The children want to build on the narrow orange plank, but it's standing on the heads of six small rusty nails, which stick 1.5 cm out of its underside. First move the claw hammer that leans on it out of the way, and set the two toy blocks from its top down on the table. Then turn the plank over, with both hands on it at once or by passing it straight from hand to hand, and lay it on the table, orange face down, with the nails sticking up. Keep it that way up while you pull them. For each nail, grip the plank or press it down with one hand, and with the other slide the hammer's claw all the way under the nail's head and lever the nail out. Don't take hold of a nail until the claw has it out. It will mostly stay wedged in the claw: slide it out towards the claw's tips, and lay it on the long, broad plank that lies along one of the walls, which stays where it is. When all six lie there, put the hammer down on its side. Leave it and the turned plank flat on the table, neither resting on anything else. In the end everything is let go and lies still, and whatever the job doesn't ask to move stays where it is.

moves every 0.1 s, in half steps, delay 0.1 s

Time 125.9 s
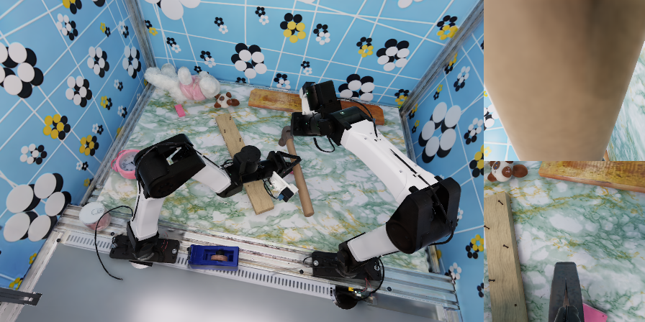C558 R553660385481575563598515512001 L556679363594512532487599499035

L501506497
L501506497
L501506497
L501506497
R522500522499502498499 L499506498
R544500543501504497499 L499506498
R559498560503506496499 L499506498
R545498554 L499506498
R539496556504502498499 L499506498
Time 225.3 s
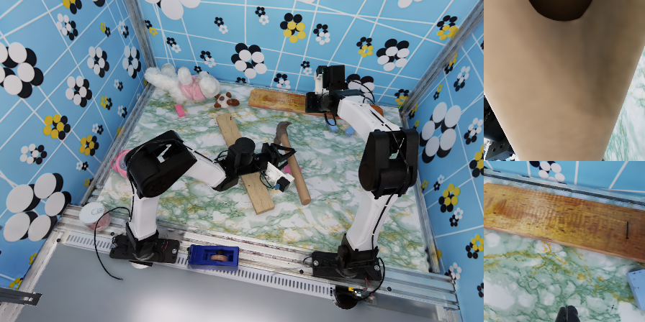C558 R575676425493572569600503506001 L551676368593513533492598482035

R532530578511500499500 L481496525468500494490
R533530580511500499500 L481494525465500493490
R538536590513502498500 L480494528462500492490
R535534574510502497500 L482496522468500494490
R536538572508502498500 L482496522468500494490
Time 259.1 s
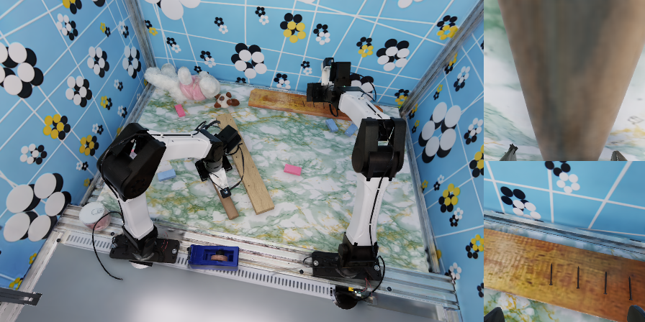C558 R585679444496563577600500505087 L486710370495597524410506457061

L487514478493500504500
L489510483495500503500
L496504491
L500464496
L501426497
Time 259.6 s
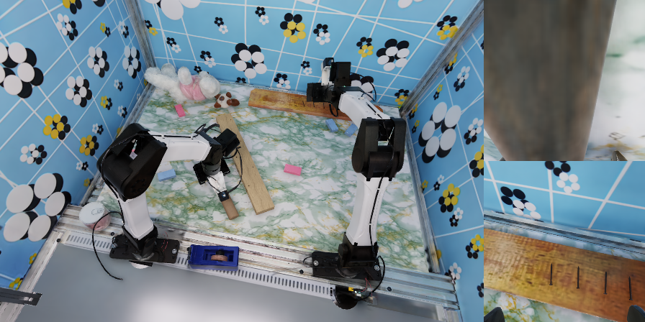C558 R585679444496563577600500505087 L484712367492597522410503457061

L504392498499500498526
L505376502501500497526
L500380496497500499515
L493388486493500504500
L492428484491500504500
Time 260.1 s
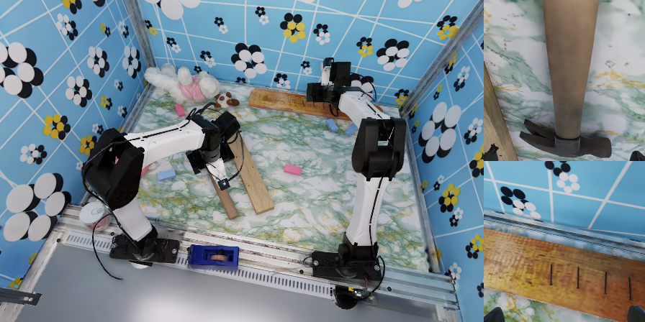C558 R585679444496563577600500505087 L486692369495597525410507457087

L490462485491500504500
L490492485491500504500
L495498489495500503500
L501496497
L504496500
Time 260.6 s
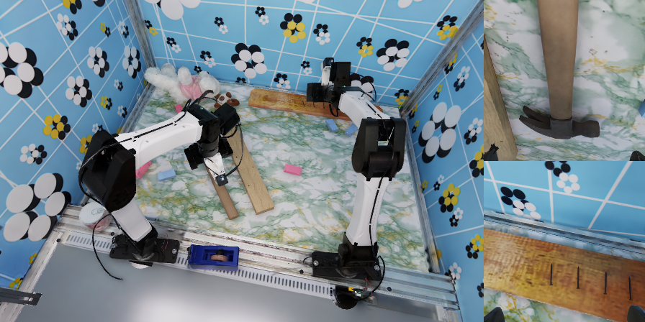C558 R585679444496563577600500505087 L484685367493597522410503457087

L505496502
L505496502
L504496504
L504498503
hold
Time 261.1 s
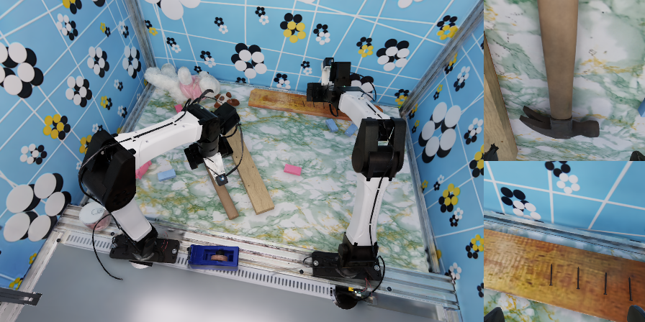C558 R585679444496563577600500505087 L484685367493598521410503457087

hold
hold
hold
hold
hold
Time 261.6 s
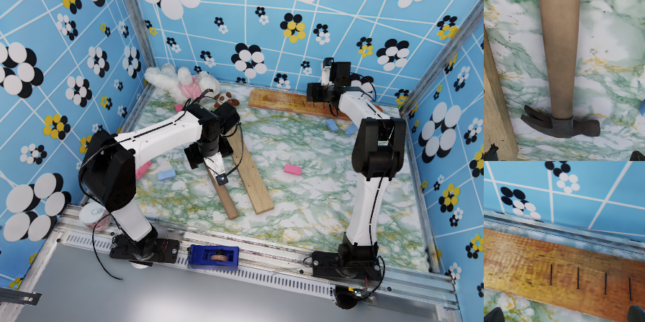C558 R585679444496563577600500505087 L484685367494597521410504457087

hold
hold
hold
hold
hold
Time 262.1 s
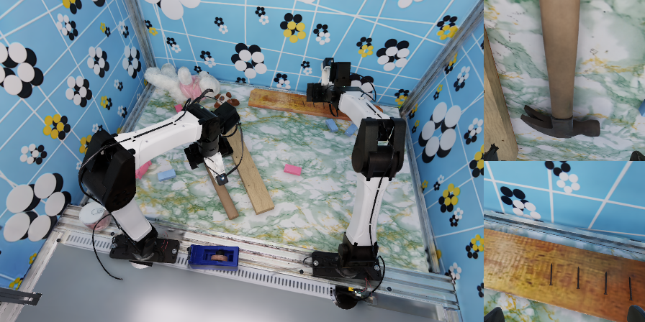C558 R585679444496563577600500505087 L484685367494597521410504457087

hold
hold
hold
hold
hold
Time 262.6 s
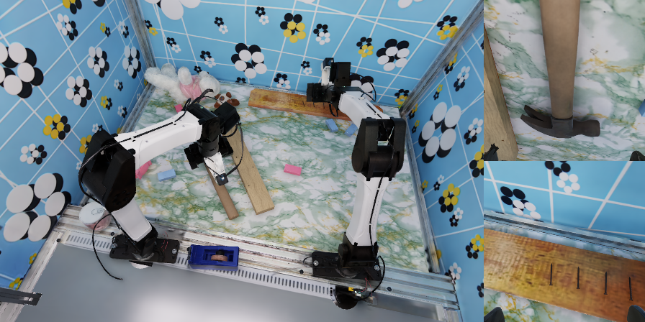C558 R585679444496563577600500505087 L484685367494597521410504457087

done
